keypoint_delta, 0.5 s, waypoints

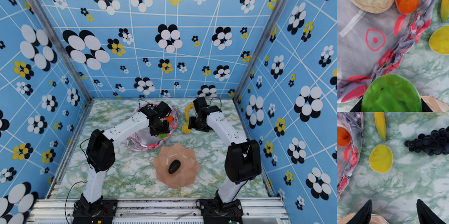R 163 747 497, -5 95 32, 99 10 -13, 64. L -35 767 481, 20 95 23, 97 -22 5, 60. Camera 888, 0 77 64, 100 0 0

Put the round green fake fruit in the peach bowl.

R401510551540472572500506480 L504481384463515462557487517
